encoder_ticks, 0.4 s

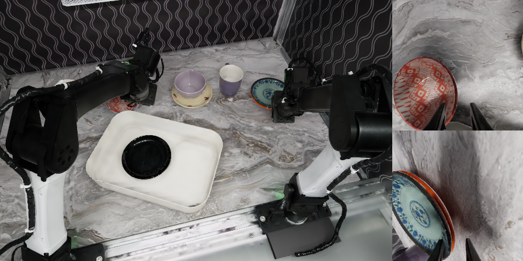R joints -15 89 38 -4 -1 90, 339 -394 32, 54 -13 -83, -81 21 -55, 27. L joints -36 124 98 -39 -21 -11, 453 58 84, 52 7 -85, -26 -94 -24, 32. Camera -128 1 723, 54 -13 -84, -23 -97 0
1873,3066,2477,1998,2038,3069,27,1638,3457,3166,1603,1808,1920,32

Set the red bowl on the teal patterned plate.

1875,3066,2478,1997,2043,3075,0,1643,3468,3165,1618,1810,1924,32
